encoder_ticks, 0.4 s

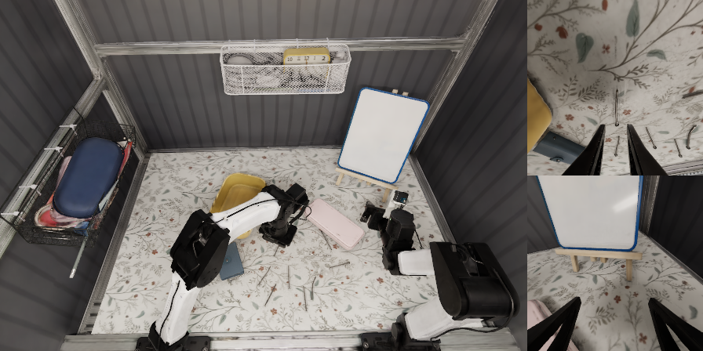R joints -3 91 21 50 9 11, 388 -343 90, 92 -19 -35, -25 -96 -13, 90. L joints -45 124 98 -64 -1 -16, 295 8 47, 1 -1 -100, -47 -88 1, 27. Camera -102 39 890, 62 1 -78, -1 -100 -2
2018,3083,2284,2621,2152,2168,90,1534,3455,3168,1320,2037,1861,27

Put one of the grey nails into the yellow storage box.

2018,3083,2284,2621,2152,2168,90,1537,3497,3138,1370,2036,1858,28
